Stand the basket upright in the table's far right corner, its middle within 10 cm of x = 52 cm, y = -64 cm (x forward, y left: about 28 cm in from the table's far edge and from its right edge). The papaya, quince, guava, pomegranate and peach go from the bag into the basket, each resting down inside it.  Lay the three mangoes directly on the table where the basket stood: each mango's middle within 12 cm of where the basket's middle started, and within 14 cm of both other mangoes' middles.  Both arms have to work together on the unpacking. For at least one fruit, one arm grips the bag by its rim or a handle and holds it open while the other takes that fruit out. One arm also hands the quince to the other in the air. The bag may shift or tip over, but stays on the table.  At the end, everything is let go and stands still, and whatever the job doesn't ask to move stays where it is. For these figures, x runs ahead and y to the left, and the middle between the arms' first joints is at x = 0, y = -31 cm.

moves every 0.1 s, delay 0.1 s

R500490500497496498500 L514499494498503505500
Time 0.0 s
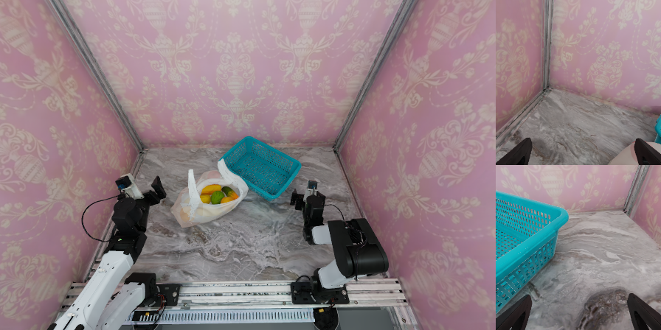C551 R565701375513533594599499487094 L404660361481510598596480521093

R500479500493492495500 L527499487496505509500
R498469501491489493500 L537499483494507514500
R496467502490487492500 L535495479494505516492
R492481498485486491500 L530495479494503518492
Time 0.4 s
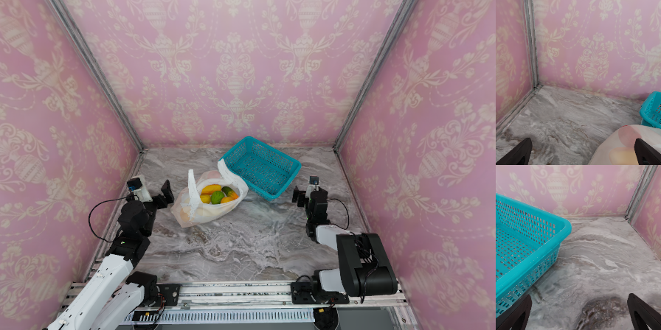C551 R565688376507534594600493496094 L419661356493515599599491509088

R490494494481485491500 L528494480494502518495
R486499492481485490500 L526491480495501518495
R482499492483485491500 L526491480495501519495
R480498492484485491500 L525491481495501519500
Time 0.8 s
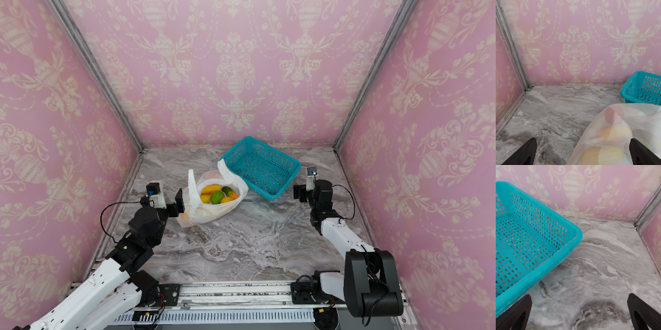C551 R562686376499547588599485508094 L431659350500518598600505499082

R475500493485486491490 L525493482495500519495
R469501493486485491490 L525494482494500519495
R467503494486485491494 L525494482495500519500
R469507494486486491494 L525493482495500518495
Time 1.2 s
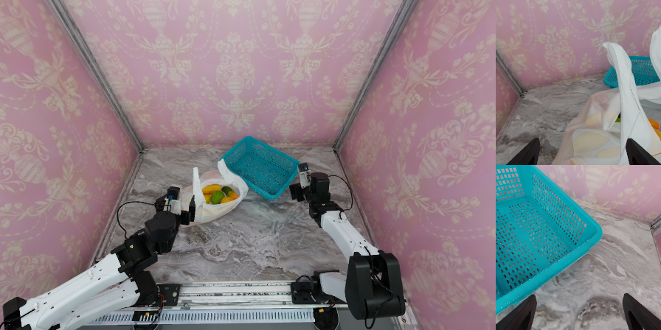C551 R554684375491557581595480525084 L445658343505525597597523489078

R470509495486487491494 L525493482496500517495
R471508494487488491500 L525493482496501516500
R472507495488489490494 L525494482496501516495
R473506495488489490494 L526495482496502517495
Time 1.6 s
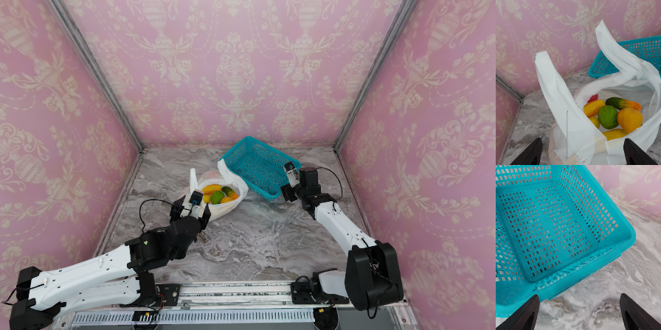C551 R543686374485568572588477541076 L458659337507533594590539479072

R474505495489489490500 L525493483496502516500
R470506495487487489494 L524496492495503518500
R465506494485486488494 L524500501494505520500
R461507494484484487492 L516506518494506521500
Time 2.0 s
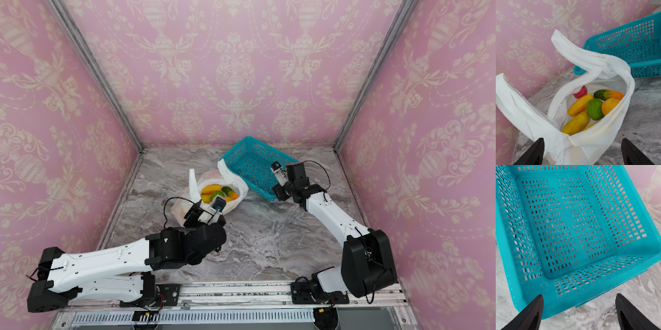C551 R532687374482577562580475555067 L470658334508540591580552471069

R461510492483484486494 L511511529493509521500
R468516489484485487491 L504512538493509520500
R475519489485488488494 L508508538494511516500
R483519489487490490500 L512505533496512513500
